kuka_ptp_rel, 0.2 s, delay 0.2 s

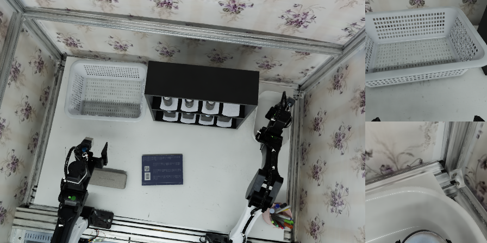R joints -11 143 102 10 9 4, 644 -442 47, 81 -30 -50, -34 -94 1, 34. L joints 0 43 30 -11 1 0, 297 301 195, 91 0 -42, 0 -100 0, 74. Camera 157 -62 1481, 22 4 -97, 20 -98 1

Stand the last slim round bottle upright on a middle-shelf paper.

R: PTP_REL {A1 -0.30, A2 -5.43, A3 -4.63, A4 -0.52, A5 -4.00, A6 -2.18}
R: GRIP(30.0)
L: GRIP(74.0)
